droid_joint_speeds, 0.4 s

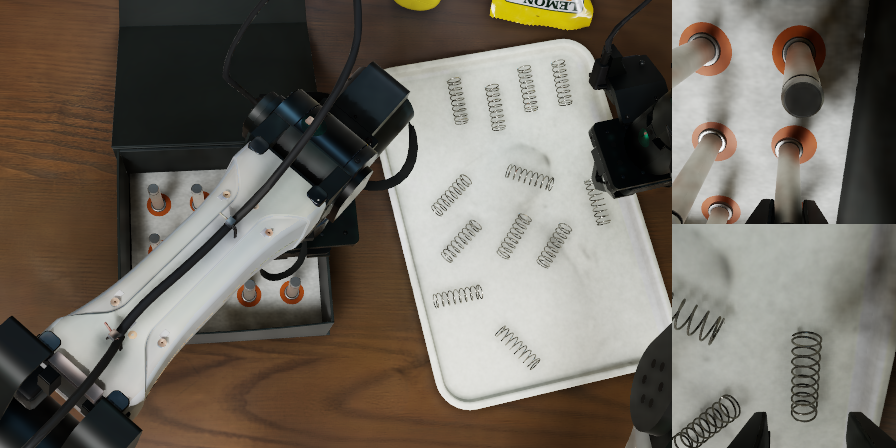R joints -15 129 108 -70 -1 -29, 417 -367 66, -2 0 -100, 23 -97 -1, 29. L joints -41 131 115 -74 -1 -46, 347 -40 79, 2 1 -100, 9 -100 -1, 10. Camera 158 1 872, 24 -10 -96, 0 -99 11

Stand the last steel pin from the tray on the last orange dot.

[0.00, 0.00, 0.00, 0.00, 0.00, 0.00, 0.67, 0.00, 0.06, 0.08, -0.04, -0.01, 0.00, 0.73]
